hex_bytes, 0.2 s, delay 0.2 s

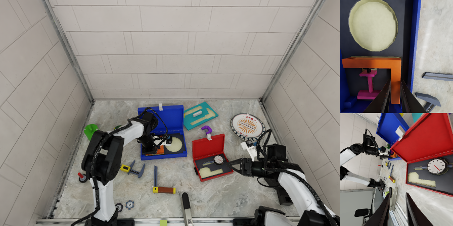R 266 741 339, -85 41 34, 50 83 24, 30. L -75 849 466, 26 96 3, 10 0 -99, 18. Camera 886, 1 76 65, 100 -1 0

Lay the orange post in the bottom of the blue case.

800800800800800800AE37FD7FB8007FE8097FBE00
